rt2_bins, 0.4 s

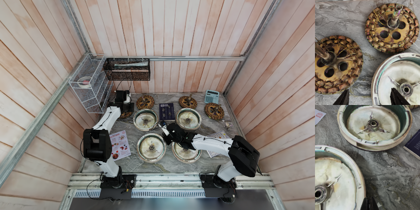R 266 18 106, 52 52 -68, 70 -72 -1, 0. L 457 264 166, 62 -8 -78, -8 -100 4, 48. Camera -138 49 907, 64 1 -77, 0 -100 -2

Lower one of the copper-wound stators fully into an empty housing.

0 91 131 127 134 120 136 255 142 154 130 131 135 142 115
